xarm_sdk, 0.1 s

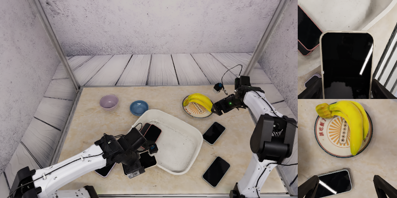R 456 -324 133, 41 26 -87, 52 -86 -1, 87. L 152 107 133, 18 -27 -94, -94 -33 -9, 76. Camera -146 37 885, 66 2 -75, 1 -100 -2
right.set_servo_cartesian([456.5, -323.8, 133.2, -179.5, -29.2, 30.8])
right.set_gripper_position(844)
left.set_servo_cartesian([152.0, 106.8, 132.6, -174.8, -18.5, -72.1])
left.set_gripper_position(737)

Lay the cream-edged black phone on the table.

right.set_servo_cartesian([456.5, -323.8, 133.2, -179.5, -29.3, 30.9])
right.set_gripper_position(850)
left.set_servo_cartesian([121.0, 122.4, 127.5, -176.0, -21.9, -81.7])
left.set_gripper_position(589)
